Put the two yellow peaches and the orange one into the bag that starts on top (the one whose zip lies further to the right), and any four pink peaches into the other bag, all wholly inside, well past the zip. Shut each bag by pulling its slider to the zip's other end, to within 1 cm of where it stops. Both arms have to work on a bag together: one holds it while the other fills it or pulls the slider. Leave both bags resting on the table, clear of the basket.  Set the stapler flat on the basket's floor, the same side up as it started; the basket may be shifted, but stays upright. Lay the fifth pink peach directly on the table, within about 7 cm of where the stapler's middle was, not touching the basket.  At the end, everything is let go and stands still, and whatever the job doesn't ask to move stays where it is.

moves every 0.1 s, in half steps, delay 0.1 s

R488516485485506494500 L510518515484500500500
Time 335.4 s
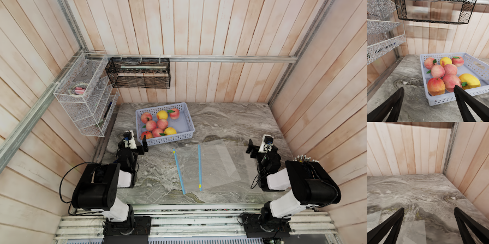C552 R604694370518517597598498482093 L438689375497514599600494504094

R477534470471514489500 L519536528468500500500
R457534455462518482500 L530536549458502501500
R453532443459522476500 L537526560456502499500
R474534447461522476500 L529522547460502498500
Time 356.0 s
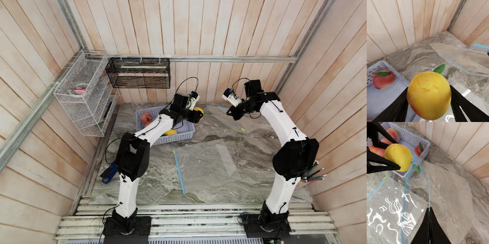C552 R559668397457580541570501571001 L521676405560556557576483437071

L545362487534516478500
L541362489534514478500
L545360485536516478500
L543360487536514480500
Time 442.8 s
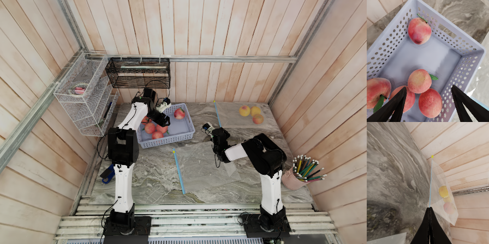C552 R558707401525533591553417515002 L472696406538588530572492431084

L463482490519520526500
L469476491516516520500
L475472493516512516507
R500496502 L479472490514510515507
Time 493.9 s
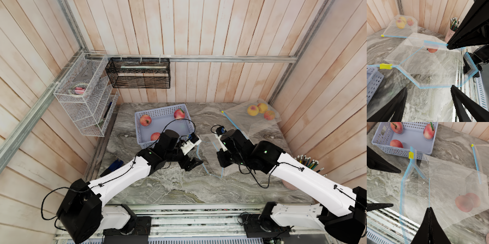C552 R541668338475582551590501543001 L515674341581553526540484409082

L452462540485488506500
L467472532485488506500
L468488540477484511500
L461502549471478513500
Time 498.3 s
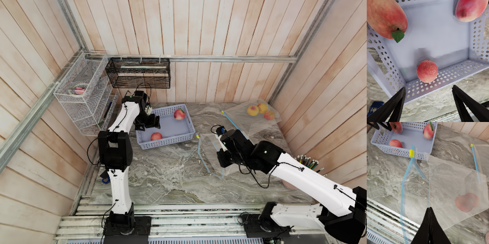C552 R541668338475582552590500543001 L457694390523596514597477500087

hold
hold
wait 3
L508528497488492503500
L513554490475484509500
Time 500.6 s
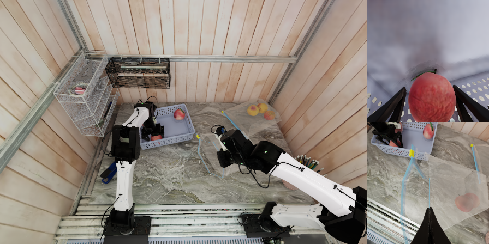C552 R541668338475582552590500543001 L461717388519598494598482512083

L503504494498504504491
L503504494498502504491
L503504494498502504491
L503504494498502504491
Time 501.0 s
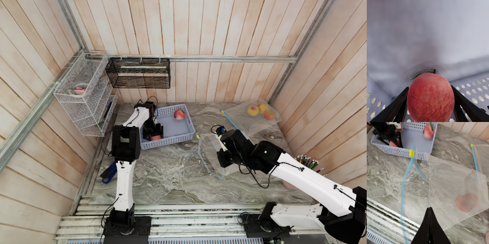C552 R541668338475582552590500543001 L461717388518598494598482511071

L501504494498502502491
L499504494498500502491
L499504494498500500491
L499502494498500500491
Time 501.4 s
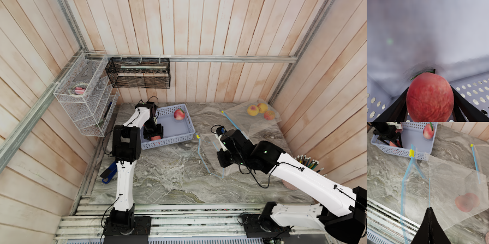C552 R541668338475582552590500543001 L461718388517598494598484510068

L499502494498500500495
L499502494498500500495
L499502494498500500495
L499502494498500500506
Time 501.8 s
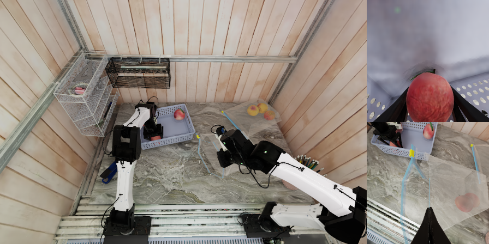C552 R541668338475582552590500543001 L461718388517598494598484510068

L500500496
L499502494
L500500496
L499502494
L500500496
L499502494
L502462502514502496500
L505424508529504493500
L509390507541514485500
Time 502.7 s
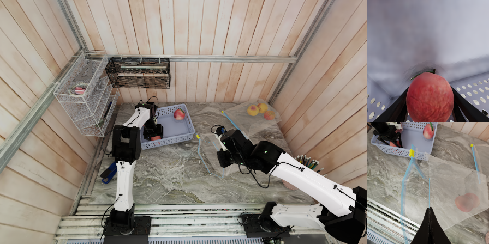C552 R541668338475582552590500543001 L461717387517598496598483510068

L512360515548524479500
L529352523555532474500
L542364519555536474500
L555388508551536474500
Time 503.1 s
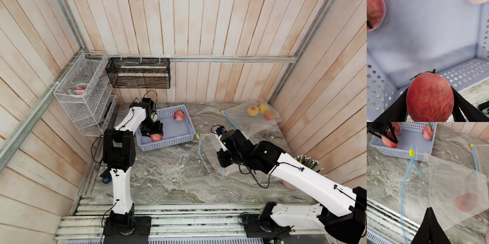C552 R541668338475582552590500543001 L464700386526596512597474495068

L570400500549536474500
L584402497551538472500
L594396494553540472500
L594390494555538472500
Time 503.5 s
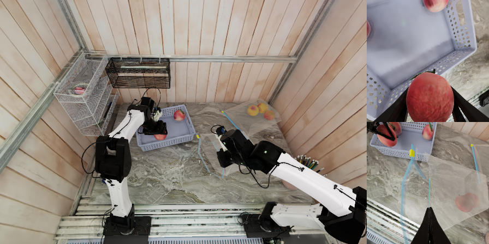C552 R541668338475582552590500543001 L474692381538590521591467476068

L592388494555538472500
L590388494555538470500
L590388492557538469500
L589390490557538469500
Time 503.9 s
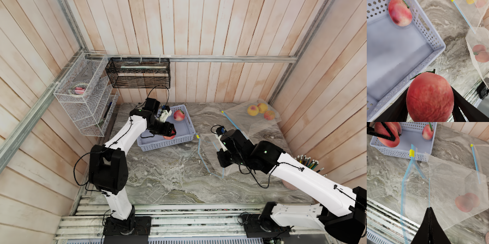C552 R541668338475582552590500543001 L486682376551581529582464455068

L589388486557540469500
L588384480559540469500
L586386474561540467500
L578390463559538467500
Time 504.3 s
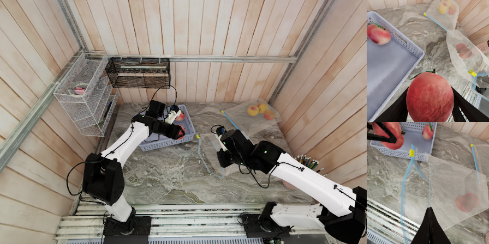C552 R541668338475582552590500543001 L499674370564570532569466436068

L574392458559538467500
L555402474551528472500
L551404470549528472500
L547408469549526474500
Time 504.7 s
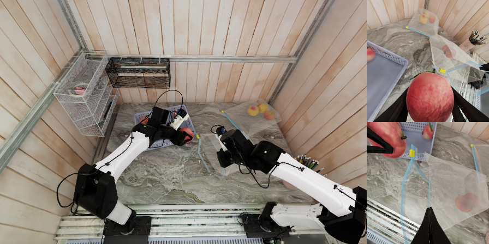C552 R541668338475582552590500543001 L507668362574559532557471423068

L546414465545526475500
L542418465542524477500
L533422472538522478500
L527430475534518480500
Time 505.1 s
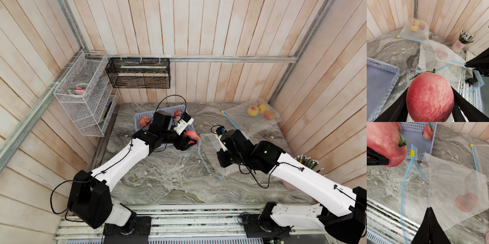C552 R541668338475582552590500543001 L512665355580552530547476415068

L524434479530516483500
L522436481530514483500
L519436486528514483500
L517438486526512483500
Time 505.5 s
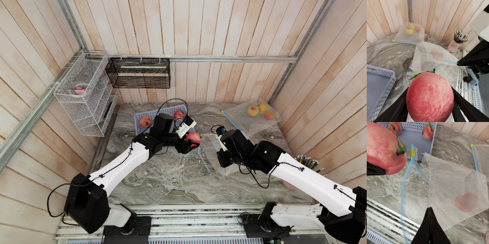C552 R541668338475582552590500543001 L514664351583549528543478412068

L517438486526512483500
L518438484526512483500
L515438488525512485500
L511438495525510485500
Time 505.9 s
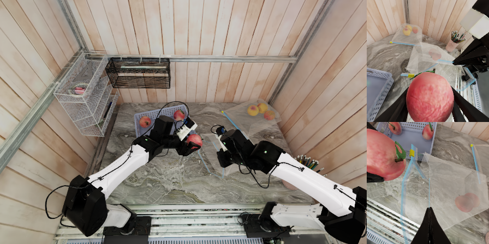C552 R541668338475582552590500543001 L516664349584547527540479411068

L510440501525508485500
L508440501523508485500
L508440501523508485500
L508440499523508485500
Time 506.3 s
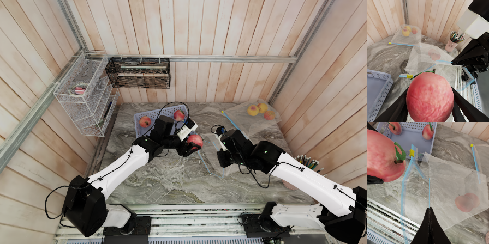C552 R541668338475582552590500543001 L516663349585546527539480410068

L506446501521506488500
L504458504515504490500
L505476506509502495500
L503490506
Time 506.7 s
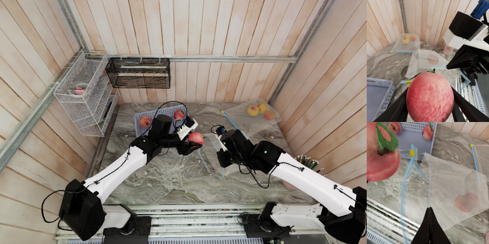C552 R541668338475582552590500543001 L517657348588540527535486407068

L502494504
L500496504
L500496504
hold
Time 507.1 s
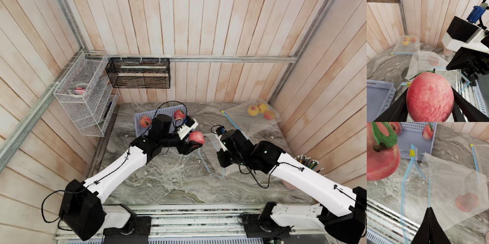C552 R541668338475582552590500543001 L517656349588538528535487407068

hold
L500508500
L500508500
L498508500
L498508502
L498508502
L500508500
L500508500
L500506500
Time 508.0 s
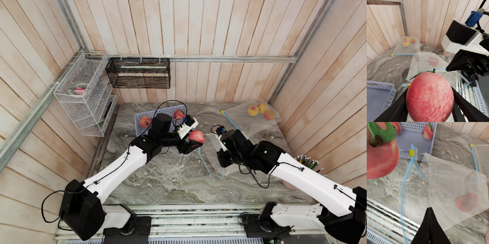C552 R541668338475582552590500543001 L517655349588538528535487407068

L498506500
L498504500
hold
L527508487500494500500
